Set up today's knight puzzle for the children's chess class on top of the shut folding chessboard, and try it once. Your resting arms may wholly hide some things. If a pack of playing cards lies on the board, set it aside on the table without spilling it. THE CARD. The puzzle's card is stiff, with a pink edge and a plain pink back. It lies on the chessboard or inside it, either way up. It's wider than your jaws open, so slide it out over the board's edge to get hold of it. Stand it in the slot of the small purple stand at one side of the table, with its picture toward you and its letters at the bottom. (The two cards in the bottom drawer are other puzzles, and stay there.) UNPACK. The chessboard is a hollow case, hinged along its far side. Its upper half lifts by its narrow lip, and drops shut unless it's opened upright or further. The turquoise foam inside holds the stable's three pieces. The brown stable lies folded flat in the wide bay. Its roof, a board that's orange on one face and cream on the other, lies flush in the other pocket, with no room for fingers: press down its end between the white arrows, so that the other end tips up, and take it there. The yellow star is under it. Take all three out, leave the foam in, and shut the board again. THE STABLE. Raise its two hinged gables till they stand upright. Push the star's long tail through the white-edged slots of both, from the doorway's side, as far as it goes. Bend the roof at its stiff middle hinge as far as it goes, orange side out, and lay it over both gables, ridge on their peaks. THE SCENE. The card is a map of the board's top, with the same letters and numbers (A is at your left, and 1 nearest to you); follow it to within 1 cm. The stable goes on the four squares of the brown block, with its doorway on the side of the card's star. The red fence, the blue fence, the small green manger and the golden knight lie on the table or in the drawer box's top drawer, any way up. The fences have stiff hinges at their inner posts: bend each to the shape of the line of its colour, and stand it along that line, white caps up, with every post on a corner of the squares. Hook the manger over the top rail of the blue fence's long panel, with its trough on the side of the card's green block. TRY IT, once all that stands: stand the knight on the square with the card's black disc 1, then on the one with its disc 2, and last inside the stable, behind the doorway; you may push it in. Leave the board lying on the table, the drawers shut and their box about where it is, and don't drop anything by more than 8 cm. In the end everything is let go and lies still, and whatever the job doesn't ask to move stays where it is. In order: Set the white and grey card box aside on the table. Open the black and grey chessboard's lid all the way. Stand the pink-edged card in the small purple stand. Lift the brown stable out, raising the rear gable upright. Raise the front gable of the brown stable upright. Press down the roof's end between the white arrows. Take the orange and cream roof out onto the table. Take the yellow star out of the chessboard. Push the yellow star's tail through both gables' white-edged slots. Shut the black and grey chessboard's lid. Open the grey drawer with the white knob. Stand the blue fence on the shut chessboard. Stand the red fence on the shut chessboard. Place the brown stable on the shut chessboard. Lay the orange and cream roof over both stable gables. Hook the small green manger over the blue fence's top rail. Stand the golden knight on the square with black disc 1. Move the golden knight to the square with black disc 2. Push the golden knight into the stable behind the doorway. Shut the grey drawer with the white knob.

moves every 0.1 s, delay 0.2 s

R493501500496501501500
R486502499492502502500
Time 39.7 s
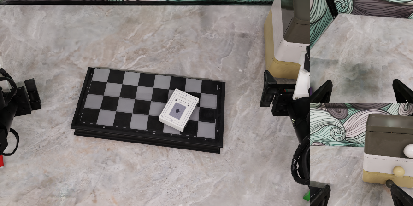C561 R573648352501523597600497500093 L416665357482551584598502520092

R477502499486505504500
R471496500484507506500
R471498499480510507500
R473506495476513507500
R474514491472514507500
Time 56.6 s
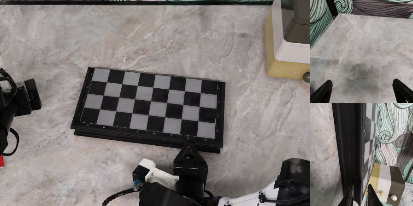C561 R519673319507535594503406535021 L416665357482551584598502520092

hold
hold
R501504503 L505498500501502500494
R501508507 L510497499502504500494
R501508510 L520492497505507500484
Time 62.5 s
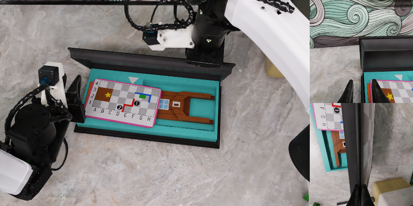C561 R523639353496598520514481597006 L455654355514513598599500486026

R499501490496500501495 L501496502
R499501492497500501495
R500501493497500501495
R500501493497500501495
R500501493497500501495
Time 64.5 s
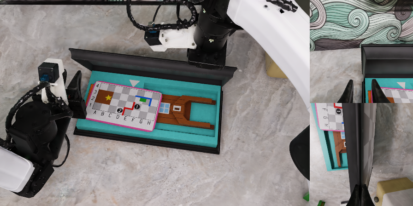C561 R524639351495599516516485598006 L456650357514510599599499486026

L500498514497501501500
L499500513496501502500
L500502509496501502500
L500502506497501501500
L499503502
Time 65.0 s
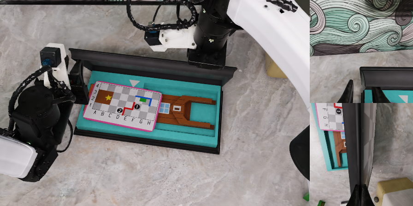C561 R524639351495599516516485598006 L457647363513509599599499487026

L498503501
L498503501
L498502501
L498502501
L498501501
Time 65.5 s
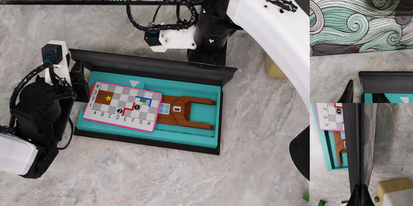C561 R524639350495599516515485598006 L457647364514510599599499486026

hold
L500498500
L501497500
L500496500
L500496500
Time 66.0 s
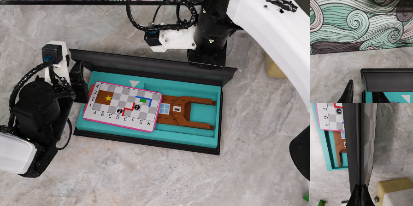C561 R524639350495599516515485598006 L457649364514512598599500486026

L500496500
L500497500
L500497500501500500474
L500498500501500500474
L500498500500500500491
R501501502 L496498500
R501501502 L496498500
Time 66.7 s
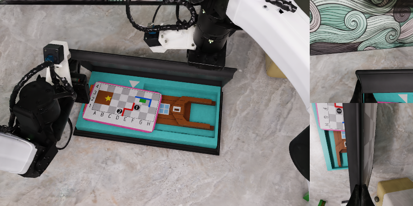C561 R524639350495599515515485598006 L458648364516512598599499484003

R501501502 L497498500
R501501502 L497498501
R501501502 L497498501
R501501502 L497498501
R501501502 L497498501
R501501502 L497498501
R501501503 L497498501
R501501502 L497498501
R501501502 L497498501
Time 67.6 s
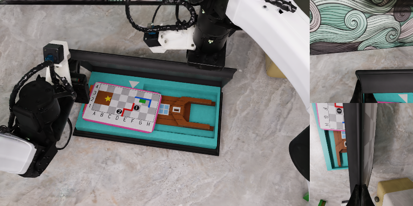C561 R523639350495599515515486598006 L458648364516513598599500484003

R501501502 L497498501
R501501502 L498498501
R501501503 L498499501
R501501502 L498498501
R501501502 L498498501
R501501502501500500515 L498498501
R501501502501500500515 L498498501
R501501503501501500512 L498499501
R499497508503504502500 L498498500
R499497508503504502500 L498498500
R499497507503504502500 L498498500
R498494506508504501500 L498499500
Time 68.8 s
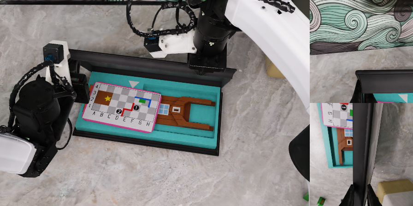C561 R524640348496599513511488599019 L458648364516513598599500484003

R497491504512503501500 L498498500
R497485502520503500500 L498499500
R497480500525502499500 L498498500
R498478502528504501500 L499497505497499500498
R500475503528506504500 L500495510493499501498
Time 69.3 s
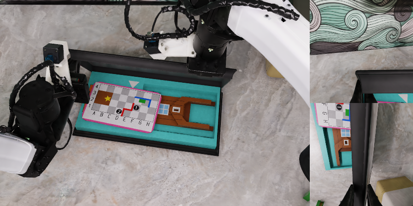C561 R524640348498597525513475596020 L458648364516513598599500484003

R505479512528513514500 L501493518487499502498
R510485519527519522500 L502492525482499502498
R513490524526523528500 L501493528479499503498
R514497526524525530500 L499494528477499502498
R515504526521525531500 L497497527476498502498
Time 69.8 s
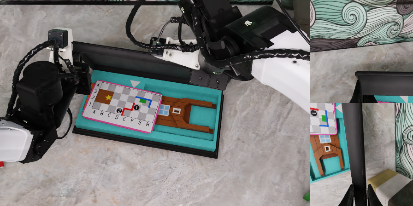C561 R526637351492582557531448579020 L460647369516528595599501483003

R514504531523526532500 L498497526477498502498
R516504534523526533500 L501499527478499502498
R517501535524527533500 L504500529479500501498
R508471548536527537500 L510503528479502500498
R505454556543528539500 L514506525478504500498
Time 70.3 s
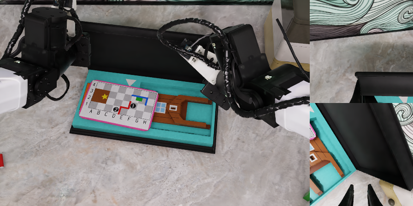C561 R536654351491574567565453560021 L457646380508557582599502489003

R508452555544529539504 L516510523477505499498
R512452553544530539500 L516512521476504499498
R515450550545531540500 L515515519476504499498
R518448548546531541500 L515516517475503499498
R518445542543528537500 L514516510479503498498
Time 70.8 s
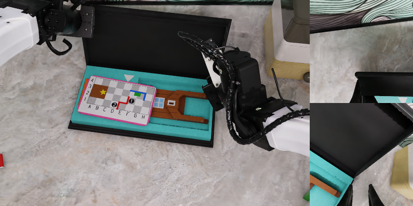C561 R539660363496550586591466524023 L459648392505578562599504488003

R518443535540525533500 L512515504483502497498
R515440526535520527500 L511513496487502497498
R513441521531516523500 L512511493489502497498
R509444517527511517500 L513510492492503496498
R507448514523508514500 L513510492494503496498
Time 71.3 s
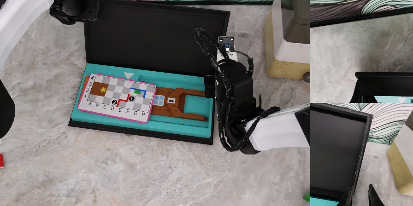C561 R544660371509529595599486495023 L459650397502587549599504488003

R506452513520507511500 L514509492495503496498
R506454512519506510500 L515509493495504496498
R505455511518506509500 L515509493495504496498
R504458511517505509500 L514508494495504496498
R502464509514503507500 L513508494496504496498
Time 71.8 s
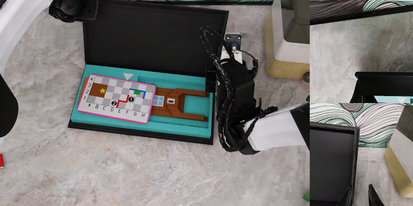C561 R545656372512522597599492489023 L458650397502588548599504488003

R501472505511501506500 L511506494497503497498
R500480503508500504500 L510505495498503498498
R498485501506500503500 L509504495498502498498
R498489500504499502500 L507504496
R498493500 L506504496
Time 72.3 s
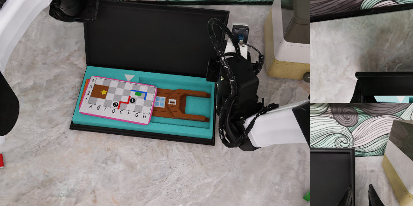C561 R546649374515513598599499485023 L459651397505589546599501488003

R498496500 L505504497
R498498499 L504503498
R498498499 L502501499
R498498499
R499500500
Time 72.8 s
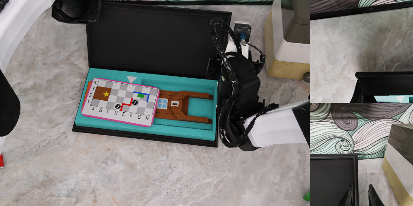C561 R546647375515511598599500485023 L460652396505589545599500487003

hold
R500503500
R500503499
R500503499
R500503499
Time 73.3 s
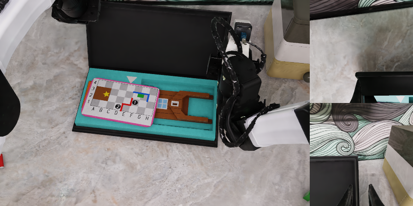C561 R546646375514510598599501486023 L460652396505589545599500487003

R500503499
R500503499
R499505506500500499500
R498506512502500499500
R496508518504499498500
R495510522505499498500
R496512521504499498500
R497509520504498498500
R498506518504499499500
